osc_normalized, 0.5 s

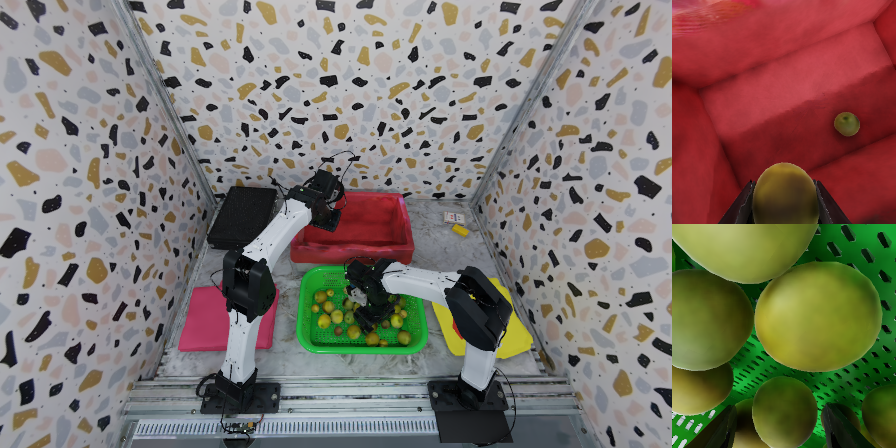R 185 -61 37, -21 2 -98, 59 -79 -15, 59. L 466 74 194, 44 -21 -88, -40 -92 2, 39. Camera -121 69 891, 64 -2 -77, -1 -100 2

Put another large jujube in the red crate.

[-0.006, -0.006, -0.008, -0.007, -0.004, 0.005, 0.07, -0.039, -0.008, 0.058, 0.005, -0.002, -0.008, -0.17]
